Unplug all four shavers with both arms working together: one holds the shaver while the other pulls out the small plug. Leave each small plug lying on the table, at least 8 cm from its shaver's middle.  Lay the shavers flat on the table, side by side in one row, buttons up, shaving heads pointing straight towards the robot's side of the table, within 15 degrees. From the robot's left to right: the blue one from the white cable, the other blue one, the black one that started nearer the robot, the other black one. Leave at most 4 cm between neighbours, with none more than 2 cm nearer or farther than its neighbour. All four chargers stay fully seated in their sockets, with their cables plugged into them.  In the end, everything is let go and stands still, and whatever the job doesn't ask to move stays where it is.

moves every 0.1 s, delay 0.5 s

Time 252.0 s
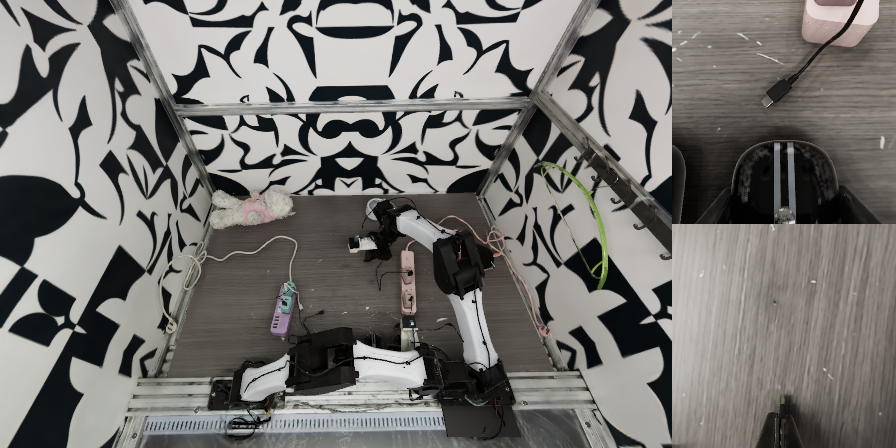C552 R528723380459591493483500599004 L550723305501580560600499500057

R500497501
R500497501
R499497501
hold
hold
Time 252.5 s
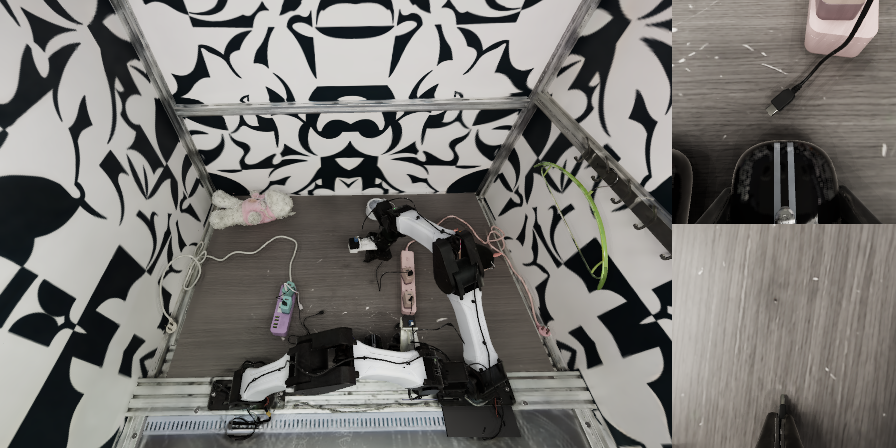C552 R529723380459591493483500599004 L549723306500578562600500500057

hold
hold
L501499499
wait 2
L501499499
L501498499
R500499501500500501525 L501499499500500500518
R500499501500500501525 L501498499500500500518
R500499501500500501518 L501498500500499500514
hold
L501498500
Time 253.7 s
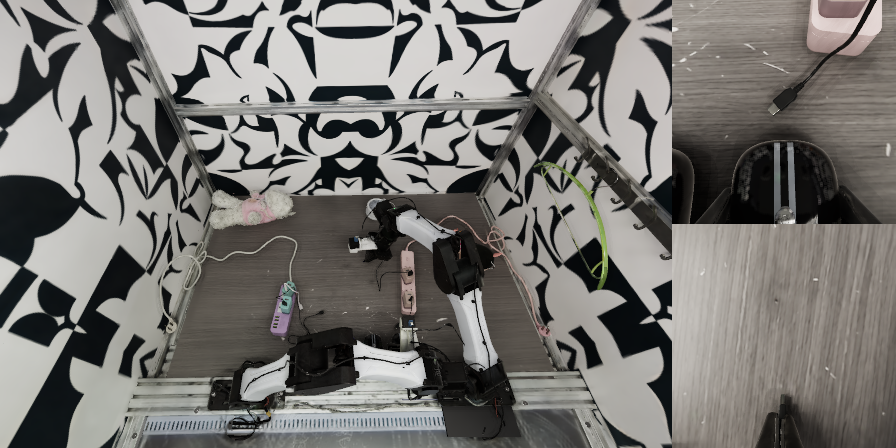C552 R529722380459591493483500599004 L549723306500578562600500500057

hold
R500498500 L501498500
R499495499 L500496500
R499487499 L499489500
R499479499 L499482500
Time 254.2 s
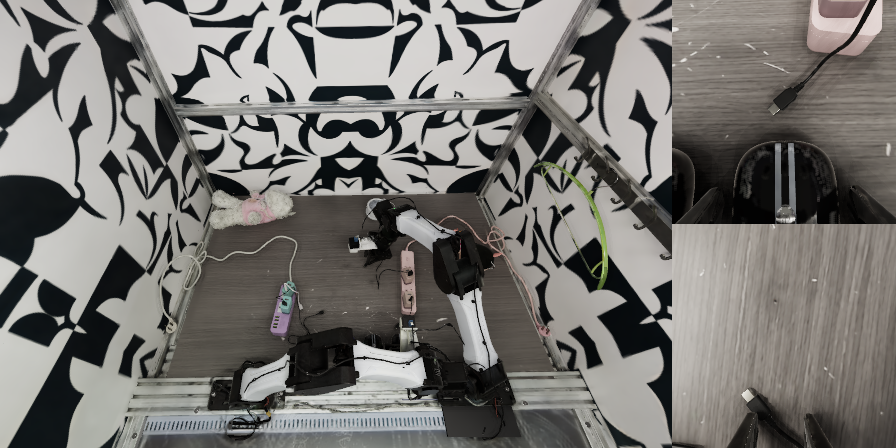C552 R528722380459591493483500599028 L549723306500578562600500500073

R500470499 L498470501
R500464498 L498458501
R502460496 L491445506500501498500
R502459495 L484438511500503499500
R504459493499502503500 L471440521501508501500
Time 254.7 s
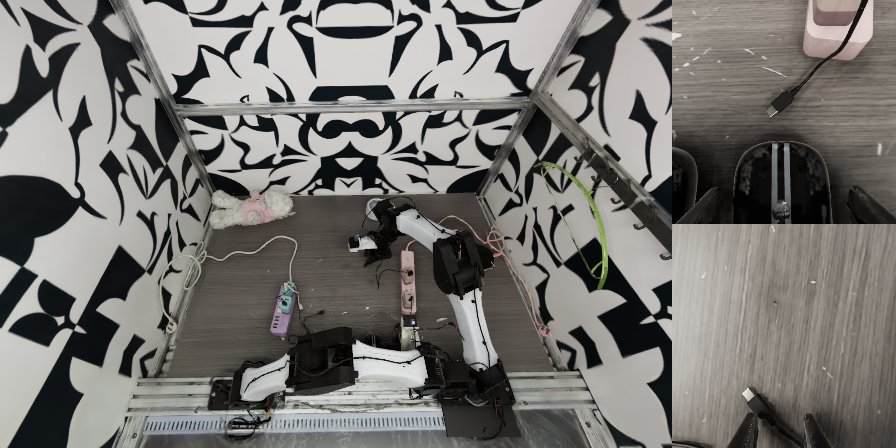C552 R528721380459591493483500599028 L549721306499578562600501500073

R505459492499504505500 L462446530501513502500
R506459491499506507500 L453461538502519504500
R508458493500508509500 L453470542502524503500
R510460493499509510500 L457480543502527501500
R511464492498509510500 L462484544503530499500
